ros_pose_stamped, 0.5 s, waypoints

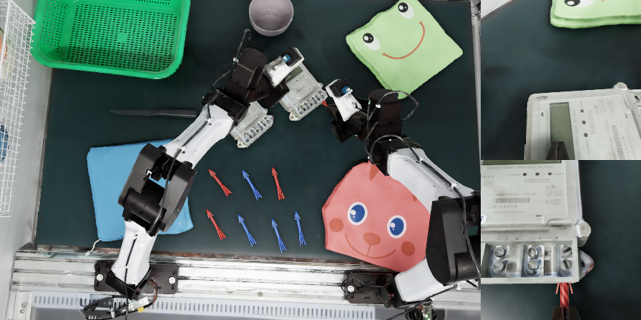R 439 -161 31, 54 46 -71, 64 -77 -1, 5. L 509 -40 64, 48 -67 -57, -82 -58 -1, 0. Camera 175 59 940, 13 1 -99, 4 -100 0
right_pose: {position: {x: 0.4391, y: -0.1609, z: 0.0308}, orientation: {x: -0.871, y: -0.310, z: -0.356, w: 0.135}}
right_gripper: {position: 0.0050}
left_pose: {position: {x: 0.5095, y: -0.0396, z: 0.0636}, orientation: {x: 0.786, y: -0.410, z: 0.413, w: 0.209}}
left_gripper: {position: 0.0000}

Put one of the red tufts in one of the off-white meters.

right_pose: {position: {x: 0.4524, y: -0.1500, z: 0.0302}, orientation: {x: -0.872, y: -0.307, z: -0.356, w: 0.135}}
right_gripper: {position: 0.0000}
left_pose: {position: {x: 0.5055, y: -0.0380, z: 0.0546}, orientation: {x: 0.793, y: -0.411, z: 0.399, w: 0.208}}
